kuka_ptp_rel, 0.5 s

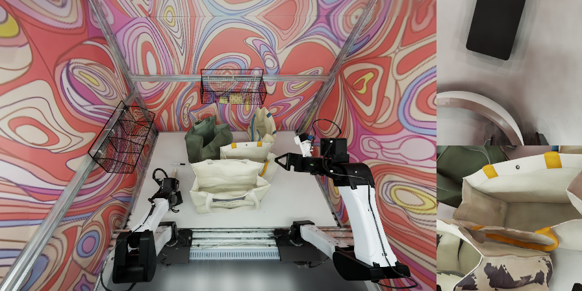R joints 3 60 83 -70 -31 11, 234 -209 349, 57 54 -62, 24 -83 -50, 92. L joints 1 58 20 -32 -6 -16, 190 324 16, 32 11 -94, 33 -94 0, 26. Camera -124 67 893, 63 1 -77, 0 -100 -1

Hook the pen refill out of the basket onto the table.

L: PTP_REL {A1 0.58, A2 -9.16, A3 6.01, A4 -11.04, A5 0.52, A6 1.19}
L: GRIP(30.5)
